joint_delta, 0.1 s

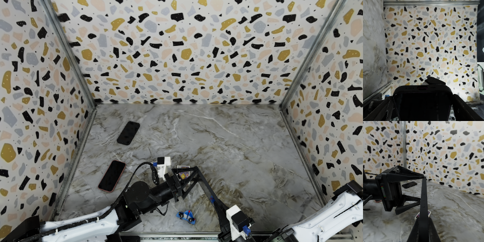R joints 117 57 40 -14 88 27, 59 -55 288, 88 47 0, 47 -88 9, 9. L joints -59 53 18 40 3 -90, 158 12 265, 46 -88 9, -5 8 100, 74. Camera -138 62 889, 65 -1 -76, 0 -100 1

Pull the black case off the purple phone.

R500499499502500499491 L507515511504513504490
